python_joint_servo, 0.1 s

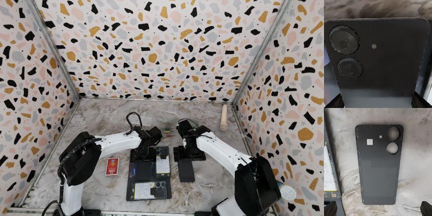R joints 27 88 62 -60 2 23, 245 -183 88, 8 0 -100, 7 -100 0, 100. L joints -47 116 81 -55 0 -50, 256 35 29, 2 0 -100, 5 -100 0, 80. Camera -99 -40 831, 68 -1 -74, 1 -100 3
right.servo_j([0.478, 1.542, 1.080, -1.044, 0.031, 0.407])
right.gripper.move(0.100)
left.servo_j([-0.815, 2.026, 1.417, -0.962, -0.008, -0.868])
left.gripper.move(0.080)

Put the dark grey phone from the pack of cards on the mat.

left.servo_j([-0.817, 2.038, 1.401, -0.931, -0.002, -0.872])
left.gripper.move(0.061)
